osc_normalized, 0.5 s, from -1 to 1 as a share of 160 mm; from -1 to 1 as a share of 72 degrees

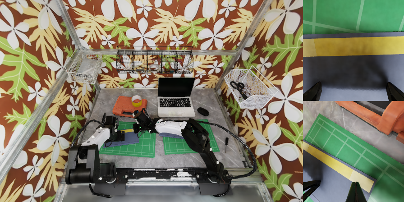R 304 183 50, 31 58 -75, 51 -77 -38, 0. L 229 314 20, 19 1 -98, 12 -99 1, 94. Camera -115 68 878, 63 -1 -78, 0 -100 1

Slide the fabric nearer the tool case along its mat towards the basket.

[-0.036, -0.613, 0.124, -0.097, 0.063, -0.116, -0.84, 0.036, -0.116, 0.018, -0.016, -0.009, -0.013, -1.00]
